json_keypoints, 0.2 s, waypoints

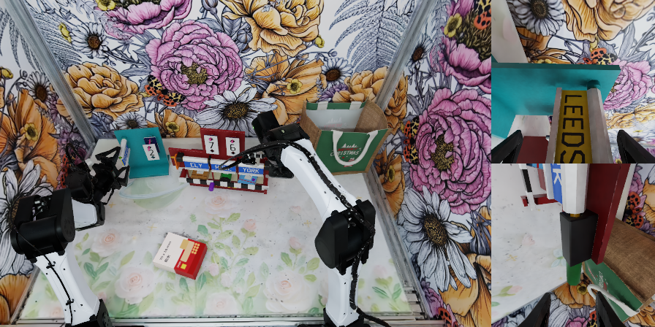R 426 -190 216, 45 -27 -85, 86 -11 50, 42. L 518 358 142, 95 -32 -1, 1 1 100, 92. Camera -135 -58 885, 65 -1 -76, -1 -100 1
{"right": {"points": [371.5, -157.7, 318.1, 399.3, -186.6, 200.8, 452.9, -193.3, 231.6]}, "left": {"points": [404.4, 395.7, 143.1, 518.8, 358.2, 198.3, 517.5, 356.8, 86.2]}}

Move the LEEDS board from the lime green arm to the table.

{"right": {"points": [371.5, -157.7, 318.1, 399.5, -186.6, 200.9, 452.7, -193.2, 231.5]}, "left": {"points": [421.2, 395.1, 149.4, 535.6, 359.2, 206.1, 535.6, 358.5, 93.3]}}
